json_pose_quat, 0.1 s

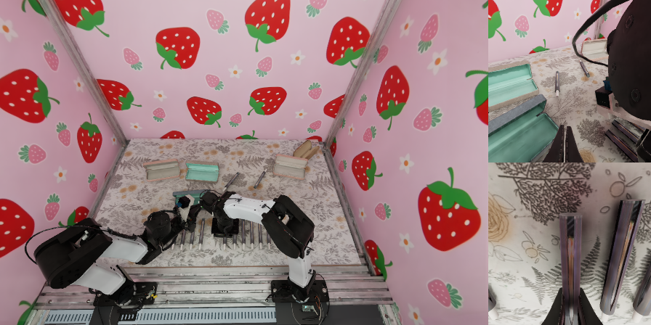R 199 -32 24, -3 4 -100, -3 -100 -4, 14. L 277 68 117, 76 -63 -18, -64 -77 0, 3. Camera -148 -78 893, 65 -3 -76, -2 -100 3
{"right": {"position": [0.199, -0.032, 0.024], "rotation": [0.021, -1.000, 0.017, 0.013], "gripper": 0.014}, "left": {"position": [0.277, 0.068, 0.117], "rotation": [0.218, 0.724, -0.259, 0.600], "gripper": 0.003}}

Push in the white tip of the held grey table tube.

{"right": {"position": [0.204, -0.037, 0.015], "rotation": [0.000, -1.000, 0.005, -0.003], "gripper": 0.000}, "left": {"position": [0.276, 0.068, 0.116], "rotation": [0.217, 0.724, -0.265, 0.599]}}
